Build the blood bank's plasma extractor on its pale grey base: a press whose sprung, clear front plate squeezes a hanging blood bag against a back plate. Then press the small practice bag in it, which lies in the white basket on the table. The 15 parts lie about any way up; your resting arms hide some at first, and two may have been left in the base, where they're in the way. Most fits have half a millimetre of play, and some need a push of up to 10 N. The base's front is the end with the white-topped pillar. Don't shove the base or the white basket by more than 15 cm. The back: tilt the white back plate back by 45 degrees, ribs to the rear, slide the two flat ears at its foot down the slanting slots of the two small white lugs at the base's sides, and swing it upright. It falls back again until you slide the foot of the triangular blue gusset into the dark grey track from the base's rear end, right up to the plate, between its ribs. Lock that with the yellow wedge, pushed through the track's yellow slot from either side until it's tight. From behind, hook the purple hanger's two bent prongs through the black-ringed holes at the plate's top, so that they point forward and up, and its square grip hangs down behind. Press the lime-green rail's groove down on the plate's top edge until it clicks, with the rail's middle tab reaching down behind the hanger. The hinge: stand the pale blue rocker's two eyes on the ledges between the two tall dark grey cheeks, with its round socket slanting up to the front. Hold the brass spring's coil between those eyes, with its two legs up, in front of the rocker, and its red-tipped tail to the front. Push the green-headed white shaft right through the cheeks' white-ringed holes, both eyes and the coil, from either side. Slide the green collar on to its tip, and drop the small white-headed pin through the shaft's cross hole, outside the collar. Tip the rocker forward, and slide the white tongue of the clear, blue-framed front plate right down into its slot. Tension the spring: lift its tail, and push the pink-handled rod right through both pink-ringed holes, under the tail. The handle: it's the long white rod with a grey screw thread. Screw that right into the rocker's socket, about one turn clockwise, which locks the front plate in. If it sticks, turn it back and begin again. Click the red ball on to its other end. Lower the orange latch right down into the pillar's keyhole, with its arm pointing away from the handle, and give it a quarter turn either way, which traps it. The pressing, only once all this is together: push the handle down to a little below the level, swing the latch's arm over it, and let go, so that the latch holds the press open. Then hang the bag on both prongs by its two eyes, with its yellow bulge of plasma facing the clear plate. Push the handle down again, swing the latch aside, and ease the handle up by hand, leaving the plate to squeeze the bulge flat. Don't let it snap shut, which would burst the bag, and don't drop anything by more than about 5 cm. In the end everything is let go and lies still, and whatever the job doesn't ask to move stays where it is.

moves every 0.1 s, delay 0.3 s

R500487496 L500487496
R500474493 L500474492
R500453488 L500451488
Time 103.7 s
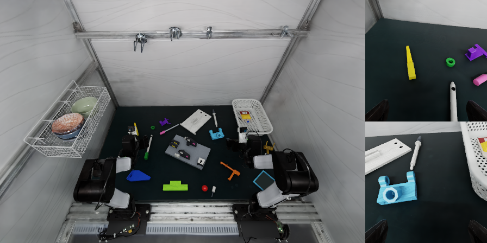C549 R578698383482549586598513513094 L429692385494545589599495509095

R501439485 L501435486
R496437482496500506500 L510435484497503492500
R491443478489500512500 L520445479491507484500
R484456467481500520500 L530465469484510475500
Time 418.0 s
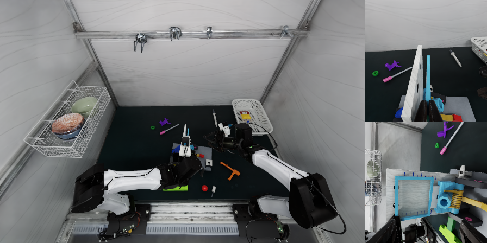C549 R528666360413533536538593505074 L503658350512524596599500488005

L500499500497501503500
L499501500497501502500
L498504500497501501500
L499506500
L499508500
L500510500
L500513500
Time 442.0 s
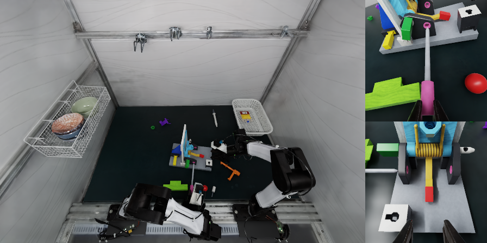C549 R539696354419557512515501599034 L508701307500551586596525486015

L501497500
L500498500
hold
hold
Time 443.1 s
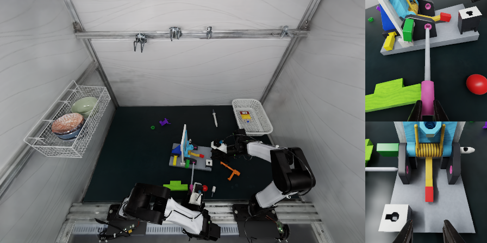C549 R539696354419557512515501599034 L507700307500550587596525485015

L501500506
L501500507
L502500508
L503500508
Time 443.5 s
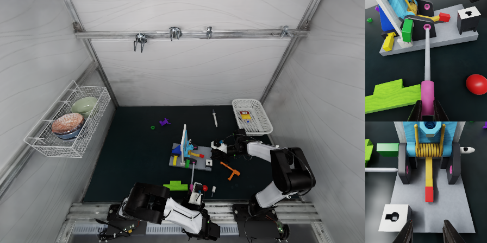C549 R539696354419557512515501599034 L508700308501550587596525485015

L502500508
L502500505
L502500503
L501500502
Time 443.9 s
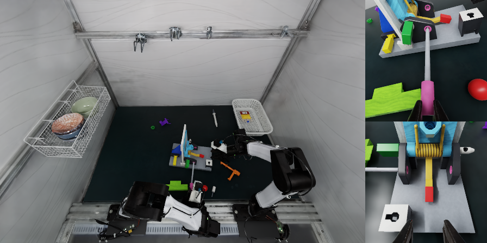C549 R539696354419557512515501599034 L508700309501550587596525485015

L501500502
L501500502
hold
hold
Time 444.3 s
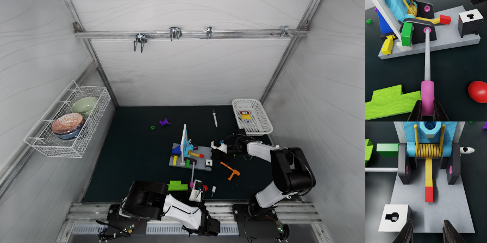C549 R539696355419557512515501599034 L508700310501550587596525484015

hold
hold
L501500503
L501500506
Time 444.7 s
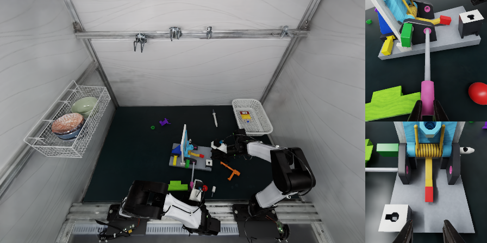C549 R539696355419557512515501599034 L508700311501550587596525485015

L501500507
L501501507
L502501507
L501501507
L501501508
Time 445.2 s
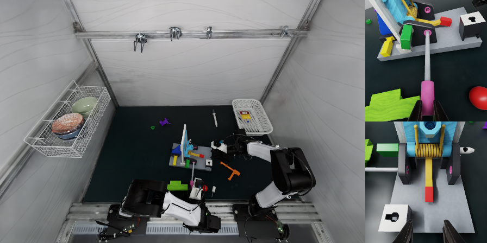C549 R539696355419557512515501599034 L508700312501550587596524485015

L501501508
L502501507
L502501508
L502501508
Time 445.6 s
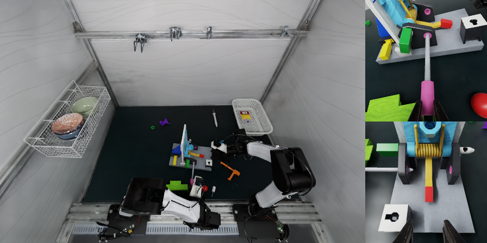C549 R539696355419557512515501599034 L509700315501550587596524485015

L501501507
L501500504
hold
hold
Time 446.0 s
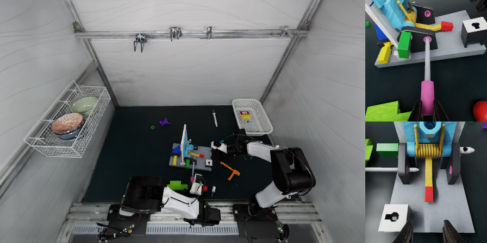C549 R539696355419557512515501599034 L509700318501550587596525485015

hold
hold
R490509503
R482515505
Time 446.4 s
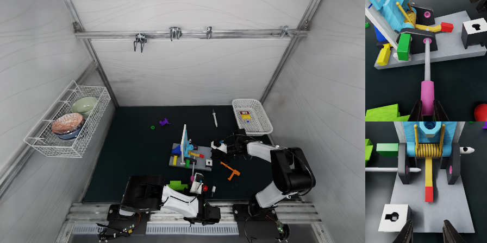C549 R539696355419557512515501599034 L509700318501550587596525485015

R478520505
R479521506
R483517507
R485513507
R487511505
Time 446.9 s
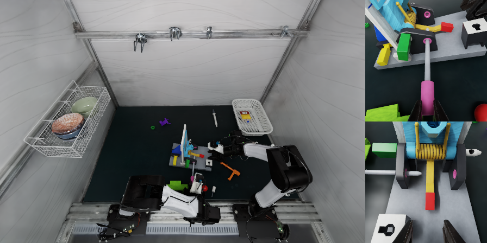C549 R534700355419557512514500599034 L509700318501550587596525485015

R489511504
R490512502
R491512501
R491513500
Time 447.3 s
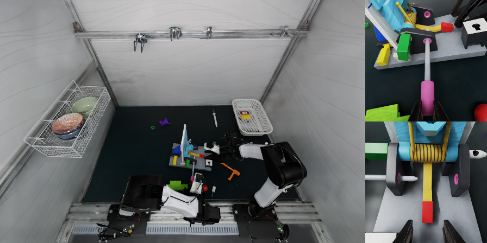C549 R530702357419557513515498599034 L509700318501550587596525485015

R491513499
R492512498
R494510497497500500500
R496509496497500500500
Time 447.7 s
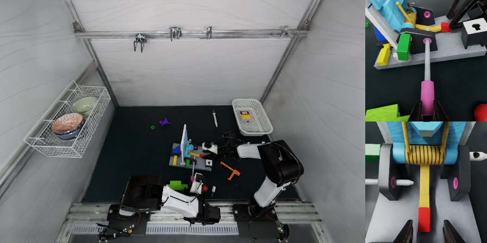C549 R527704358419557514515497599033 L509700318501550587596525485015

R497509496496500500467
R497509495496500500467
R498507499498500499487
R499508500499500499487
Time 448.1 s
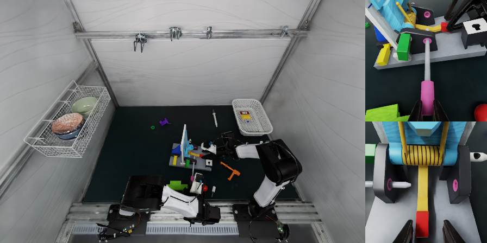C549 R526704358419556514516498599024 L509700318501550587596525485015

R499507500499500499487
R499507500
R499507501
R499507500
R499507501
R499507500
R499507500
R499507500
R499507501
R499504500499500500490
R500501500500500501490
R501498500500500496490
R502495499499500491490
R503491499498500487490
R504489499498500483490
R503488499498500482490
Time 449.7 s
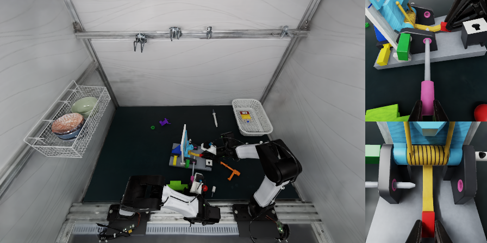C549 R526704357419556513515499599014 L509700318501550587596525485015

R503487499498500481490
R503487500498500481490
R503487500499500481490
R502487500499500481490
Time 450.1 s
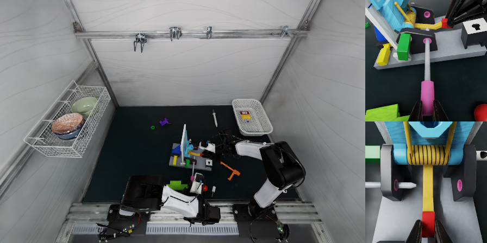C549 R527702357427568511515500599014 L509700318501550587596525485015

R501487500499500481490
R501487500499501482490
R500487500499500482490
R499491500499500488490
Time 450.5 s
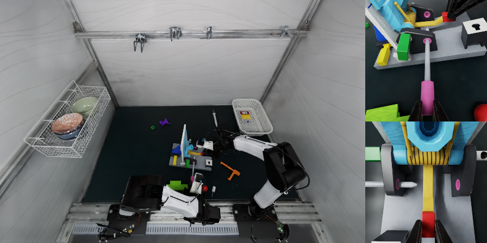C549 R527698357440580509515501599014 L509700318501550587596525485015

R500495500500500492490
R500497500500500497490
hold
hold
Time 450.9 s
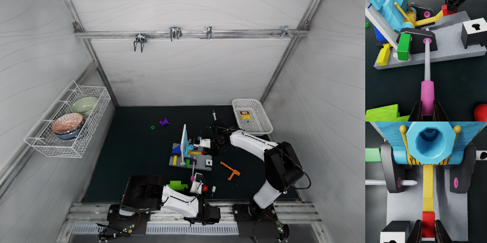C549 R528695357454588507515500599014 L509700318501550587596525485015

hold
hold
hold
hold
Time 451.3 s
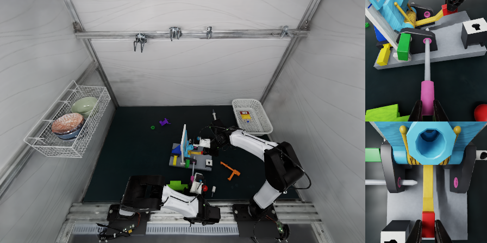C549 R528694357454589507515499599014 L509700318501550587596525485015

hold
hold
R499496501500500495490
R498493501499500491490
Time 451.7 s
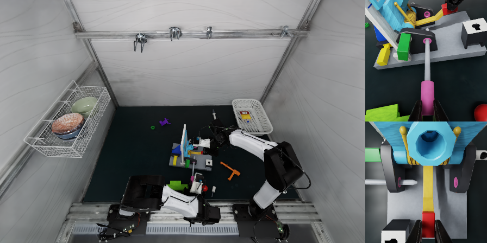C549 R528694357456589507515499599014 L509700318501550587596525485015

R499494500499500492490
R499497500500500495490
hold
hold
hold
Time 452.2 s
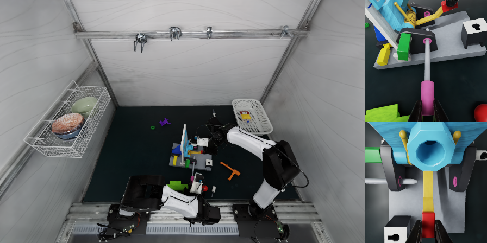C549 R527692357463593506515500599014 L509700318501550587596525485015

hold
L501500506
L502501512
L503501517
L503501519
L503501519
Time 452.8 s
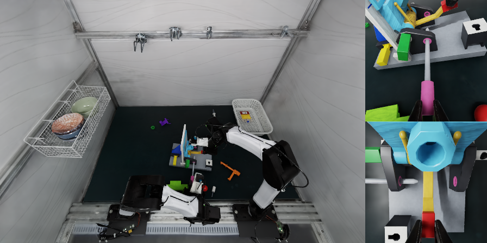C549 R527692357464593506515499599014 L510700319501550587596525485015

L502501517
L502501513
L502500511
L502500510
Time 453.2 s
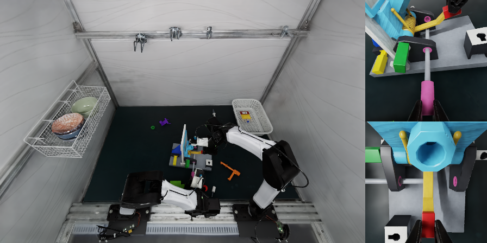C549 R527692357464593506515499599014 L511700325501550587596524486015

L501501510
L501501509
L501501509
L501501508
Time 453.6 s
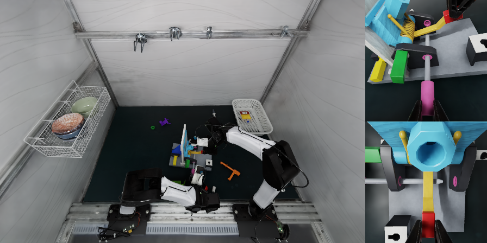C549 R527692357464593506515499599014 L511700328500550587596525485015

L501501505
L500501503
hold
hold
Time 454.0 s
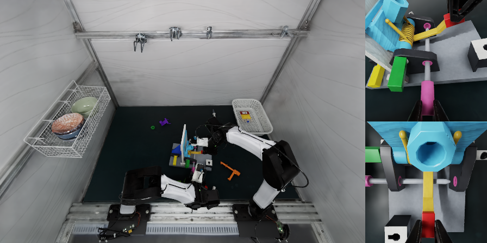C549 R527692357464593506515499599014 L511700331500550587596526485015

hold
hold
L500500501
L501500502498499500490
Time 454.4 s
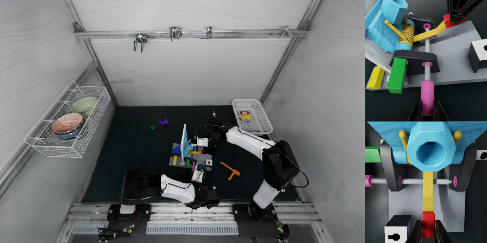C549 R527692357464593506515499599014 L511700331500549587595526485015

L501500502
L501500503
L502500504
L502500505
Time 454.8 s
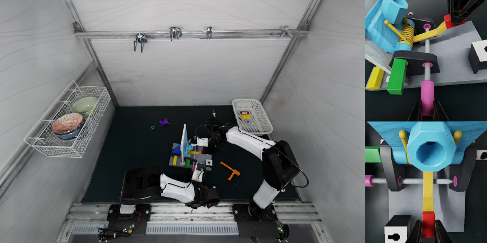C549 R527692357464593506515499599014 L511700332501550587595525485015

L502500506
L502500506
L502500506
L502500506
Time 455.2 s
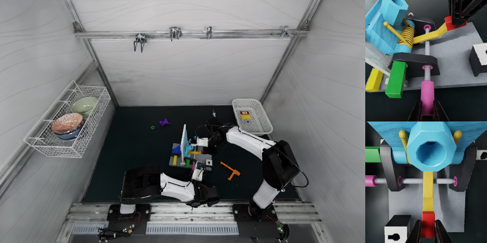C549 R527692357464593506515499599014 L512700333501550587596525485015

L501500504
L501500503
L501500503
L501500503
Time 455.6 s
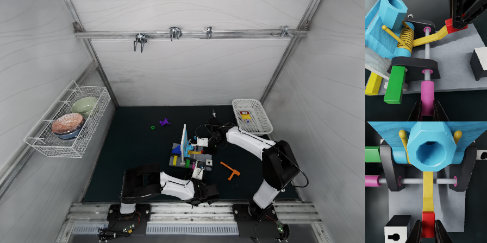C549 R527693357464593506515499599014 L512700334500550586596525485015

L501501503
L501500503
L501500503
L501500502
L501500505
L502500508
L502500510
L502500510
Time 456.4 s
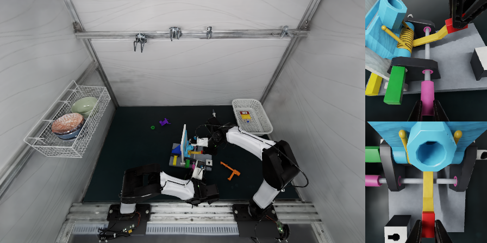C549 R527693357464593506515499599014 L512700335500550586595526485015

L502500508
L502500508
L501500507
L501500504
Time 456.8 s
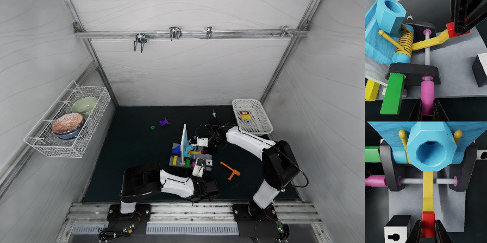C549 R527693357464593506515499599014 L512700337500551586596525485015

L501500502
L501500502
L501500503
L501500503
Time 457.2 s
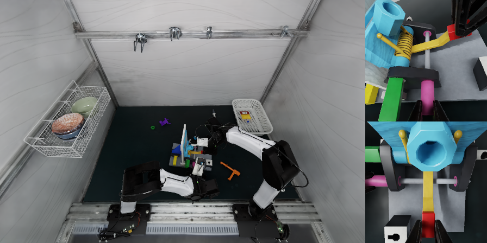C549 R527693357464593506515499599014 L512700338500551586596525485015

L501500503
L501500502
R500501500500500504490 L501500503
R501503500501500506490 L501500503
R501505500501500509490 L501500502
R501505500501500510490 L501500502
R500505500501500510490 L501500503
R500505500501500509490 L501500503
R500503500501500507490 L501500503
R500501500501500504490 L501500502
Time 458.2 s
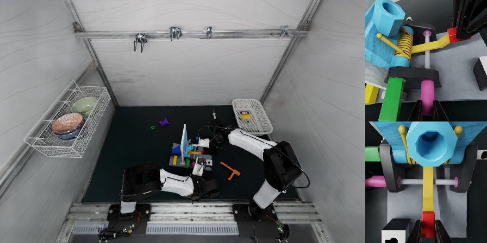C549 R528694357458590507515499599014 L512700338500551586595525485015

L501500503
L501500503
L501500502
L501500502
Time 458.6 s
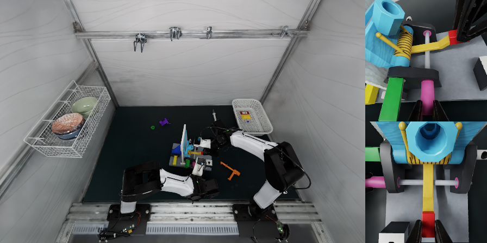C549 R528695357452587508515499599014 L512701338500552586595525485015

L501500502
L501500503
R500500500500500501516 L501500503
R500500500500500500516 L501500502
R500500500500500500513 L501500502
R504502496 L501500503
R505503494497501498500 L501500503
R505503494497501497500 L501500503
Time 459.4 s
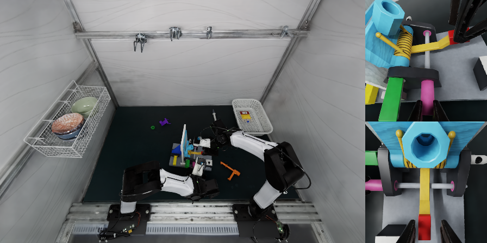C549 R527695359450586510515497599028 L512701338500552586595525485015

R510495493497501497500 L501500502
R514486493497501498500 L501500503
R517476495 L501500502
R518468498 L501500502
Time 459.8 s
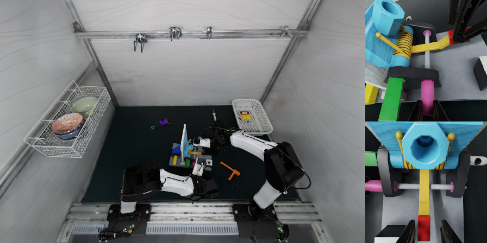C549 R527695358451586509514497599028 L512701338500552586595525485015

R518464501 L501500502
R517465499 L501500503
R513476498 L501500503
R508485497 L501500502
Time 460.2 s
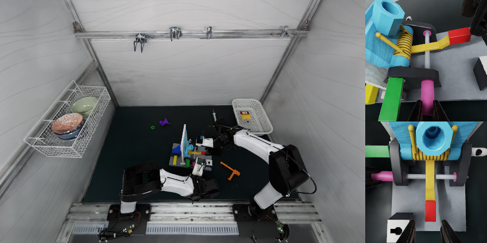C549 R531690356452587508515499599028 L512701338500552586595525485015

R504492497 L501500503
R503493500 L501500503
R502493502 L501500503
R501492503 L501500502
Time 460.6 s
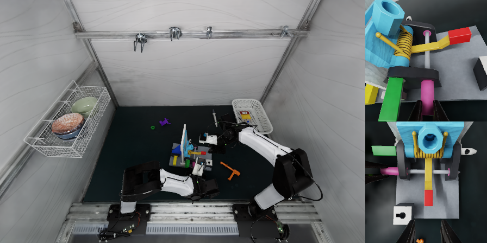C549 R534684356452587508515499599028 L512701338500552586595525485015

R501493503 L501500502
R500494502 L501500503
R501497501 L501500503
L501500502
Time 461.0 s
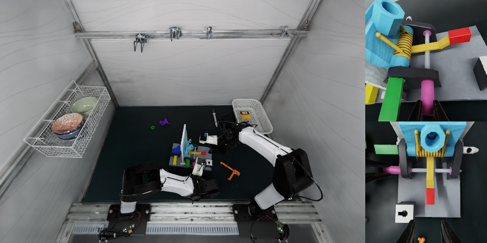C549 R534684355452588507514500599028 L512701338500552586595525485015

L501500502
L501500503
L501500503
L501500501501500500518
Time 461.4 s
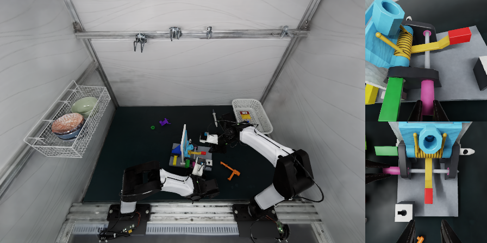C549 R535682356452587508515499599028 L512701338500552586595525485015

L500500500500500500518
L500500500500500500515
L500500497
L500499497
L500499497
L500492487
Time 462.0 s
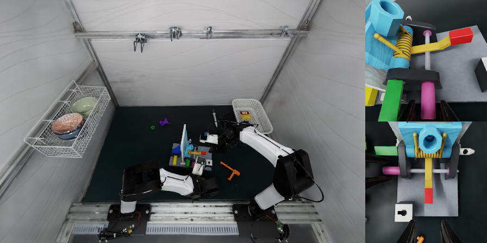C549 R535682356452587508515499599028 L512701339500552585595526484031

L501486476
L500479468
L500476464
L495482476503498500500
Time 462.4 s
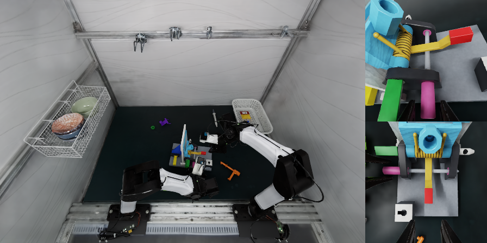C549 R535682356452587508515499599028 L512701339500553585595525484031

L490489489503497501500
L490494497504497502500
L492494500504497501500
L495493500504498501500
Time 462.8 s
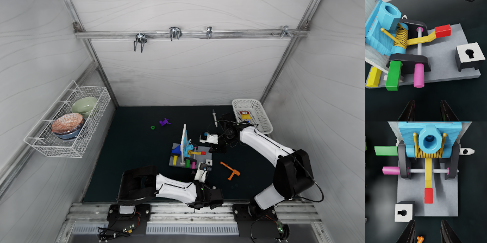C549 R535682356452587508515499599028 L515696328503554584596523481031

L496493500504499501500
L498494500503499500500
L499496500
L500497500
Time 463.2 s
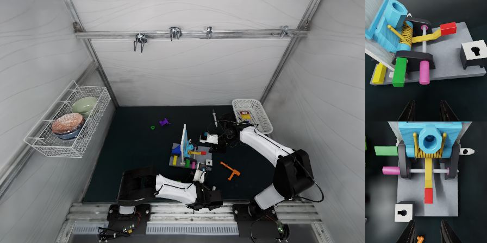C549 R535682356452587508515499599028 L513695328501554584596524484031

hold
hold
hold
hold
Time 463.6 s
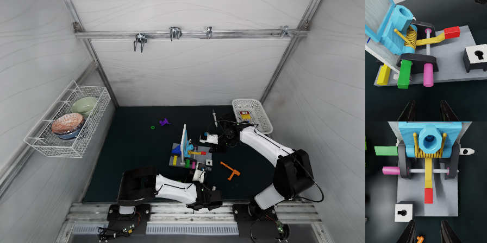C549 R535682356452587508515499599028 L512694328499552586596525486031

L496490490500500501521
L491480480500499502521
L474464480501496505510
L456453486503492508500
